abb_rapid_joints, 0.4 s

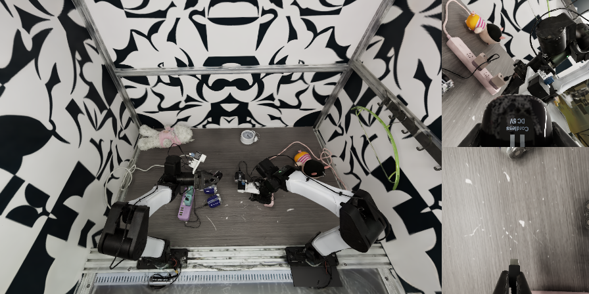R joints 36 87 58 -46 -17 -46, 224 -83 90, 3 38 -92, 99 -11 -2, 9. L joints -10 82 36 22 73 -25, 270 89 191, 6 -99 -12, -64 -13 76, 57. Camera -121 67 901, 62 -1 -78, -1 -100 0
T_ROB_R: MoveAbsJ [35.9,87.0,58.2,-46.3,-17.2,-45.6], vmax, fine, tool0;
T_ROB_R: g_MoveTo 8.7;
T_ROB_L: MoveAbsJ [-10.1,81.9,36.0,22.1,72.9,-24.6], vmax, fine, tool0;
T_ROB_L: g_MoveTo 57.0;

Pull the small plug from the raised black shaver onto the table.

T_ROB_R: MoveAbsJ [40.5,96.5,59.2,-46.7,-4.8,-38.9], vmax, fine, tool0;
T_ROB_R: g_MoveTo 0.0;
T_ROB_L: MoveAbsJ [-11.8,82.8,28.2,54.9,60.4,-74.5], vmax, fine, tool0;
T_ROB_L: g_MoveTo 39.6;
